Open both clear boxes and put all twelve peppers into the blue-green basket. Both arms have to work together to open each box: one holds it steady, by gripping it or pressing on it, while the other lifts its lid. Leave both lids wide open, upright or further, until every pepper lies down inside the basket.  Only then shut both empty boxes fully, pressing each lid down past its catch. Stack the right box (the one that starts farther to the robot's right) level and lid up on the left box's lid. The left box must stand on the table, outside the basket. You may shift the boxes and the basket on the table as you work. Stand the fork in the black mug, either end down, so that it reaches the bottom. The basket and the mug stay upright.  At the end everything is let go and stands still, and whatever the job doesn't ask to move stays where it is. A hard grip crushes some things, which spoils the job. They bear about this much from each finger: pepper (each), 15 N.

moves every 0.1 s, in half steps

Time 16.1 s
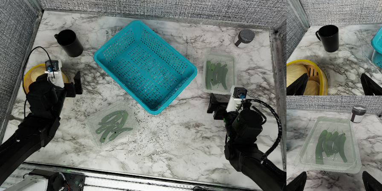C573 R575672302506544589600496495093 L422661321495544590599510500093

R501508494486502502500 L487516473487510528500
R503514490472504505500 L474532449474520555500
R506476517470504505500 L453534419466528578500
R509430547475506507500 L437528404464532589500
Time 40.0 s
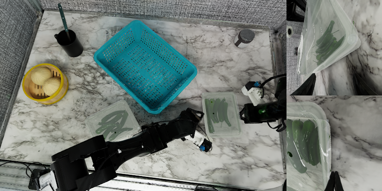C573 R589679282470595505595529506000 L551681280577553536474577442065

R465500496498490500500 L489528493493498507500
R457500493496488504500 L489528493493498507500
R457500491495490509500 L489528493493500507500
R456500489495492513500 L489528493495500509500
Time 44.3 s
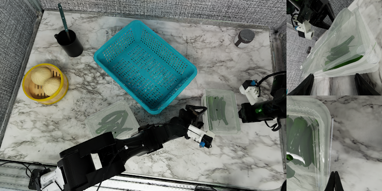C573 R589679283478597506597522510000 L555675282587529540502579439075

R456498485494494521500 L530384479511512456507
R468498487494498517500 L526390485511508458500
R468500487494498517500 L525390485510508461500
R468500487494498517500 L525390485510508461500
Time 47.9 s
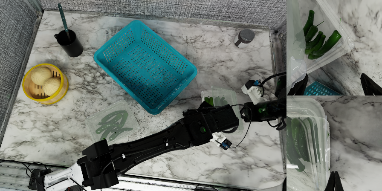C573 R589679283470595505595529507000 L549672278531591527442541429092

R494500499 L519442512507500489500
R496500498 L515450510505500491500
L519450512507500489500
L526446513508498485500
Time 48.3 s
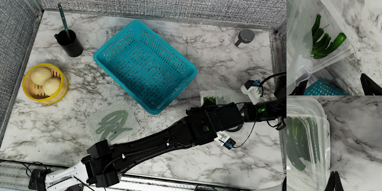C573 R589679283469595505595530507000 L551669278531591527442541429092

L522450514506498485500
L517456512507498487500
L515460512507500487500
L513464513507498487500
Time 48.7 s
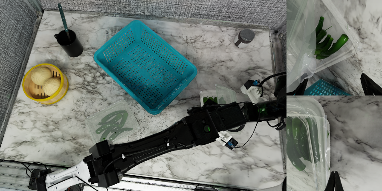C573 R588679283469595505595530508000 L552668278531591528442541430092

L513464513507498487500
L513464513507498487500
L513466511507500489500
L511466511505500489500
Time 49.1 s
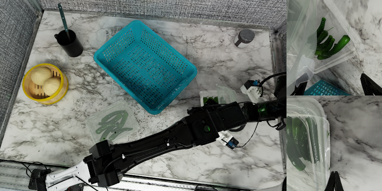C573 R588679283469595505595530508000 L552667279533590528443543430092

L509468507505500491500
L507470507503500492500
L505472506503500494500
L502474504503500494500
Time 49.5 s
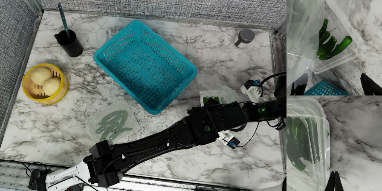C573 R588679283469595505595530508000 L553666279534589529444544430092

L502476502
L500482502
L496498500
L496514498
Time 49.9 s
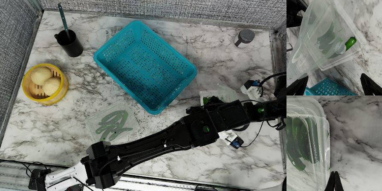C573 R588679283469595505595530508000 L554661279539587531446548431092

L494520499497500506500
L496516498
L496514498
L498514498
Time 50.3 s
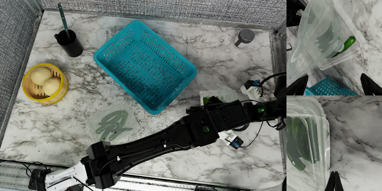C573 R588679283469595505595530507000 L554661279538587530445548431092

L498518498
L500518498
L500518500
L500516500
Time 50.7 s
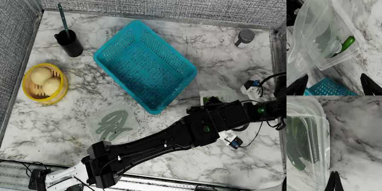C573 R588679283469595505595530507000 L554662279537588530445547431092

L500512500
L500508500
L500504500
hold
